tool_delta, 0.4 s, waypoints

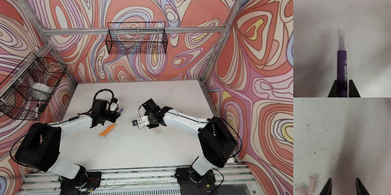R 2 709 386, -29 88 37, -23 -44 87, 36. L -203 729 443, 40 74 54, 88 -14 -46, 14. Camera 792, -1 78 63, 100 1 0

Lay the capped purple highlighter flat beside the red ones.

R459460486540498526501 L504429508542502471486
